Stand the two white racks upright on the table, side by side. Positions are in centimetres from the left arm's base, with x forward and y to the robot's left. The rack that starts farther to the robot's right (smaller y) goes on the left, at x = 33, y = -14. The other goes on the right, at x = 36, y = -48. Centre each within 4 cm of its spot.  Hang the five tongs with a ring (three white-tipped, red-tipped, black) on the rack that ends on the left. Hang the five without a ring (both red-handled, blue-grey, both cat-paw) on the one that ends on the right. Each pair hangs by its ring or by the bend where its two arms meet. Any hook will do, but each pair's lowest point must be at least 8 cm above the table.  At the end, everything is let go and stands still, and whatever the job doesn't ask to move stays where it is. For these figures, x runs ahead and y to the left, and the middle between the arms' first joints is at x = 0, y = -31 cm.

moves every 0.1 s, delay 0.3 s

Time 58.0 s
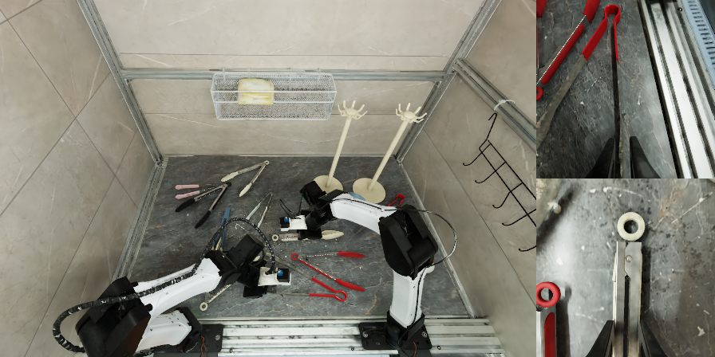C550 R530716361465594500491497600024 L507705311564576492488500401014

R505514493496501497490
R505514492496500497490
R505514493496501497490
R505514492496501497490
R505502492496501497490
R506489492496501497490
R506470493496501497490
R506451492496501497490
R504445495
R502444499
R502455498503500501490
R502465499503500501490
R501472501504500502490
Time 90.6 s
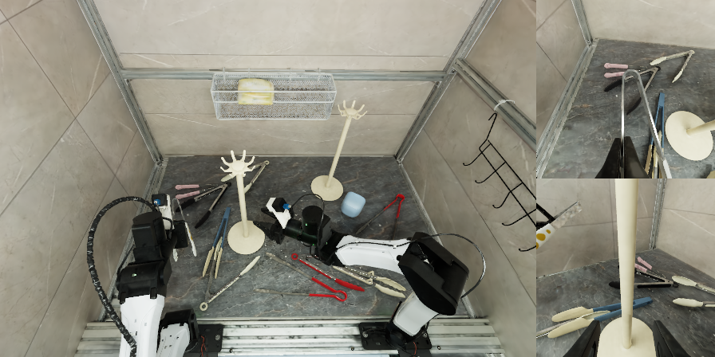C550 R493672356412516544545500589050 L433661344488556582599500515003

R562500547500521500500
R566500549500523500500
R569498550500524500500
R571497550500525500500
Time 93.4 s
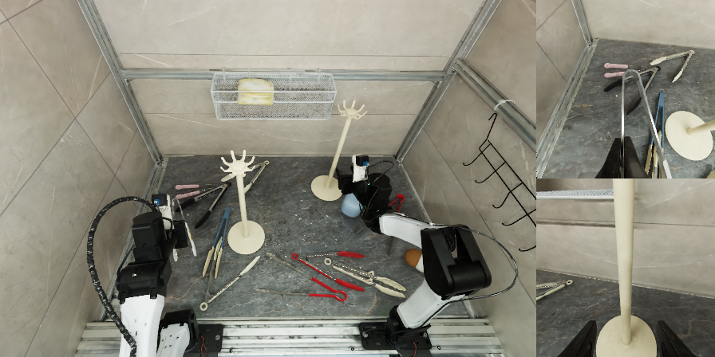C550 R571671407475516596597500525055 L433661344488556582599500515003

hold
R496503512
R493505525
R491506537
R490506539
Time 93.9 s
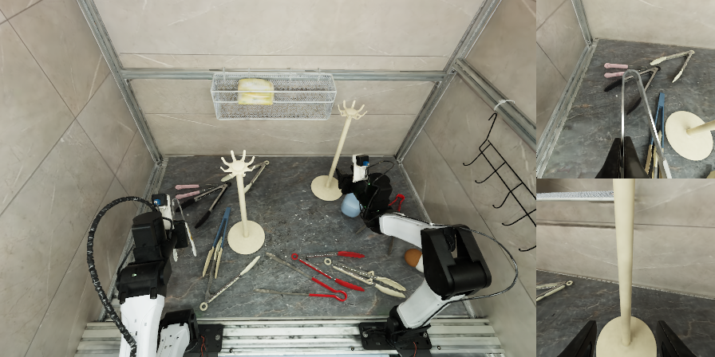C550 R571671407475516596597500525055 L433661344488556582599500515003

R490505533
R490506527
R493507515
R495508506497499499500
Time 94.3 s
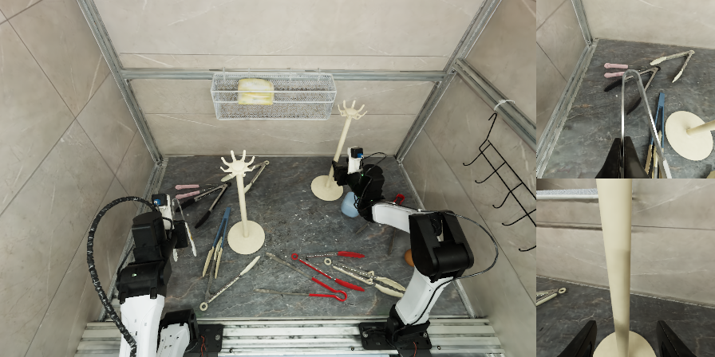C550 R569672419476514596597500524055 L433661344488556582599500515003

R496508500496499499460
R497507499497499499460
R497506500497499499463
R499506500497500499482
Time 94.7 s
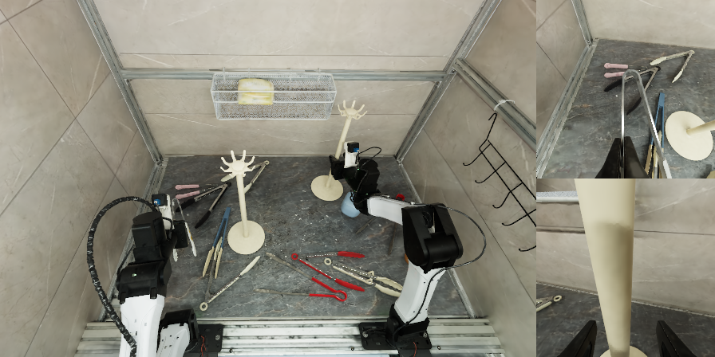C550 R568672424476513596597500524046 L433661344488556582599500515003

R500506500497500499483
R500506500497500499483
R500497500
R500488499
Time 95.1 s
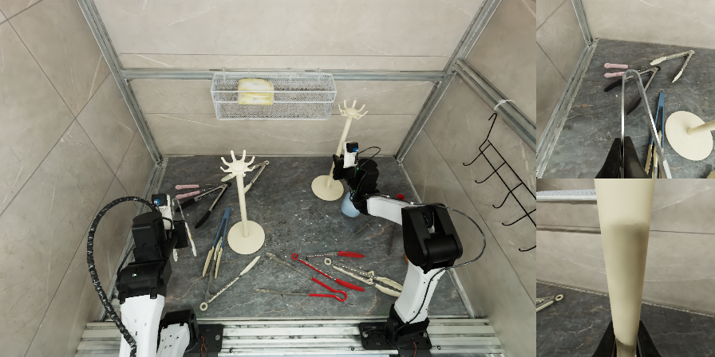C550 R567672424475514596597500525018 L433661344488556582599500515003

R500472499
R500456497
R500443496
R500431494504500501490
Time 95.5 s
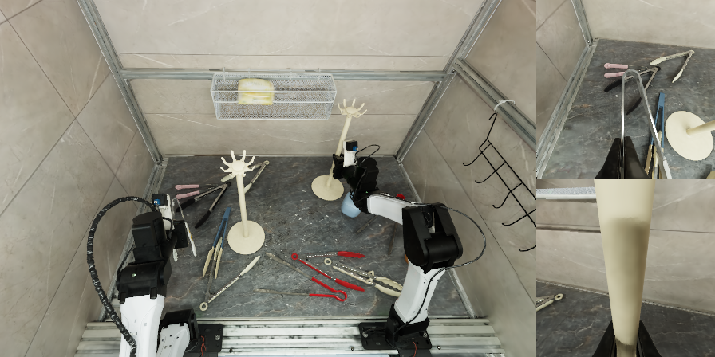C550 R567672425475516595597500525018 L433661344488556582599500515003

R500427494508500501490
R500423495512500502490
R499424496515500503490
R499425497518500503490
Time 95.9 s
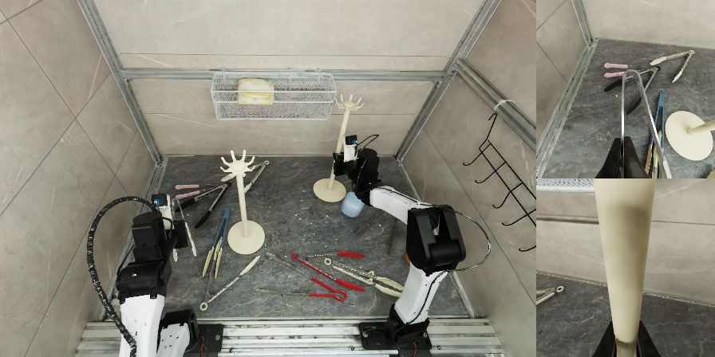C550 R567671425476529593597501525018 L433661344488556582599500515003

R498425498520500503490
R498425498520500503490
R498425499520500503490
R498425499521500504490
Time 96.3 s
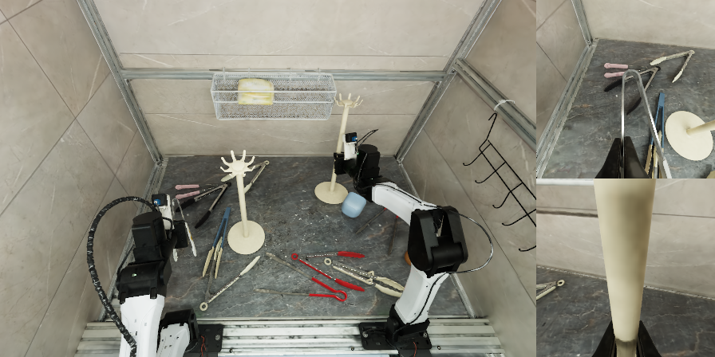C550 R567671424477534591597501524018 L433661344488556582599500515003

R498426499521499504490
R498427501522499504490
R498430502521499504490
R498440504520499503490
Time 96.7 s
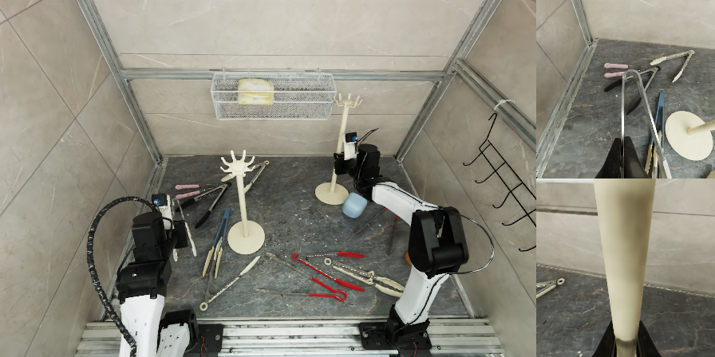C550 R567670424477536591597501524018 L433661344488556582599500515003

R498456505516499503490
R498474506512500502490
R499488505508500501490
R499493505506500501490
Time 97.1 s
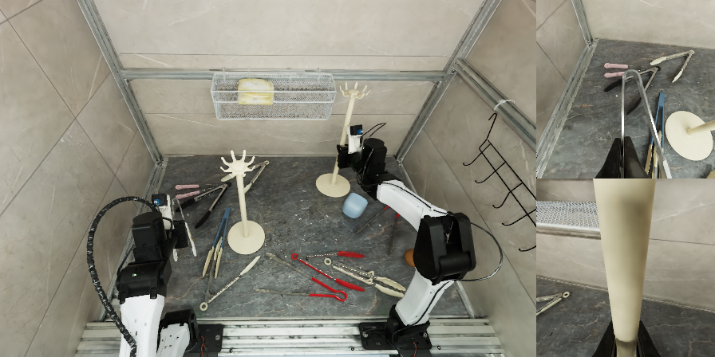C550 R567657423476526594597501524018 L433661344488556582599500515003

R499495504505500501490
R499497504504500501490
R500500503
R500503503
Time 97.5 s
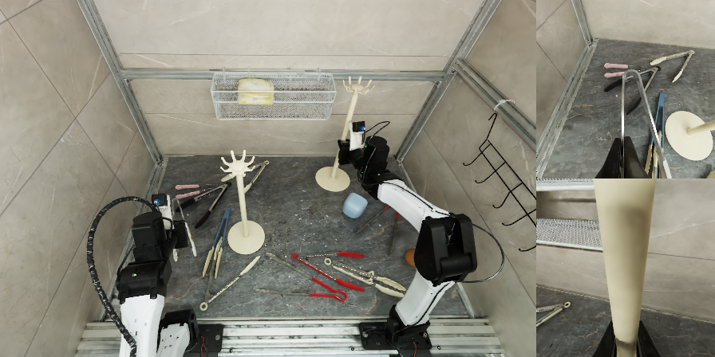C550 R567653424476520595597500524018 L433661344488556582599500515003

R500506502
R500506502
R500506502
R500506502
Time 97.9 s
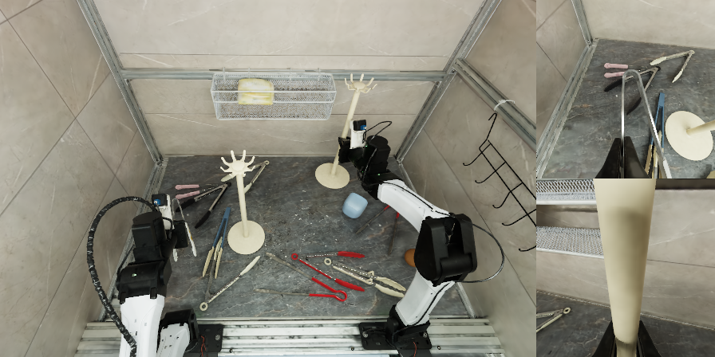C550 R567650424476517596597500524018 L433661344488556582599500515003

R500504501
hold
hold
hold
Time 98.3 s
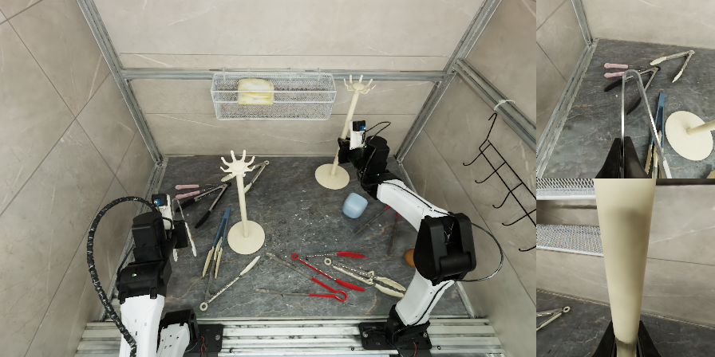C550 R567652424476518595597500524018 L433661344488556582599500515003

hold
hold
R500497500
R500496500
R500495500
